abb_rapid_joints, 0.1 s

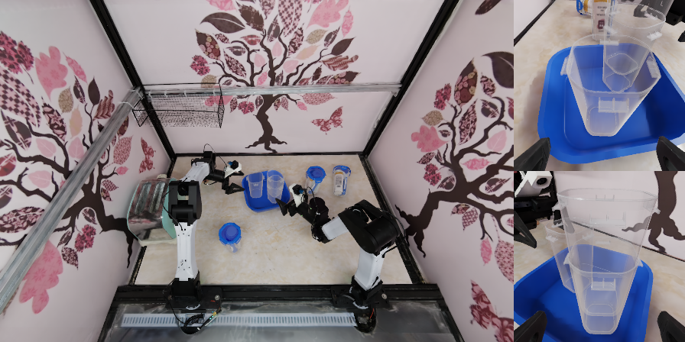R joints 29 108 32 68 -10 -2, 387 -63 116, 77 61 -15, 62 -78 1, 92. L joints -1 137 110 -54 63 78, 476 141 101, 4 -89 -45, -100 -6 3, 92. Camera -124 50 910, 63 2 -77, 0 -100 -2
T_ROB_R: MoveAbsJ [28.6,108.5,31.8,68.2,-10.2,-2.0], vmax, fine, tool0;
T_ROB_R: g_MoveTo 92.0;
T_ROB_L: MoveAbsJ [-1.2,137.2,110.0,-54.5,63.1,78.1], vmax, fine, tool0;
T_ROB_L: g_MoveTo 92.0;

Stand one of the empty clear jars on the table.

T_ROB_R: MoveAbsJ [29.3,116.5,38.8,72.5,-8.6,-0.6], vmax, fine, tool0;
T_ROB_L: MoveAbsJ [-5.7,133.5,103.6,-39.0,61.0,67.0], vmax, fine, tool0;
